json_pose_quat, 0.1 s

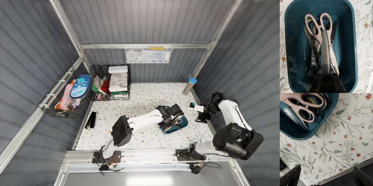R 240 -405 135, 9 15 -98, 84 -54 0, 89. L 206 -172 116, 13 -40 -90, -96 -28 -2, 17. Camera -51 59 798, 63 -1 -77, -2 -100 -1
{"right": {"position": [0.240, -0.405, 0.135], "rotation": [0.043, -0.873, -0.480, -0.077], "gripper": 0.089}, "left": {"position": [0.206, -0.172, 0.116], "rotation": [0.124, 0.778, -0.589, 0.179], "gripper": 0.017}}

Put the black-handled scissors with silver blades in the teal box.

{"right": {"gripper": 0.090}, "left": {"position": [0.200, -0.208, 0.107], "rotation": [0.130, 0.767, -0.606, 0.168], "gripper": 0.000}}
